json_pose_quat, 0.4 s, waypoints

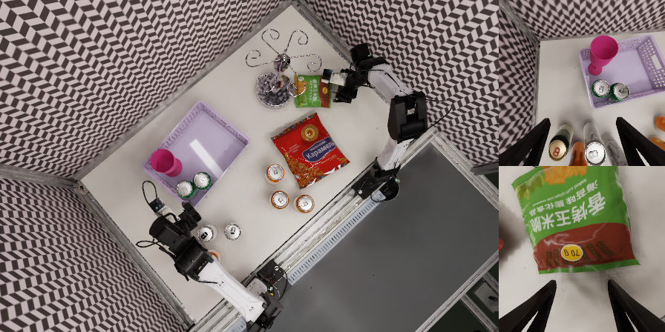R 344 -416 26, 21 28 -94, 57 -81 -11, 70. L 370 338 262, 60 -3 -80, -6 -100 -1, 89. Camera 210 164 1382, 10 -9 -99, -66 -75 0
{"right": {"position": [0.344, -0.416, 0.026], "rotation": [0.103, -0.942, -0.287, -0.143], "gripper": 0.070}, "left": {"position": [0.370, 0.338, 0.262], "rotation": [0.006, 0.948, -0.031, 0.316], "gripper": 0.089}}

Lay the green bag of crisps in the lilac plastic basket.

{"right": {"position": [0.341, -0.415, 0.042], "rotation": [0.190, -0.956, -0.121, -0.189], "gripper": 0.064}, "left": {"position": [0.363, 0.334, 0.263], "rotation": [0.013, 0.950, -0.038, 0.311], "gripper": 0.090}}
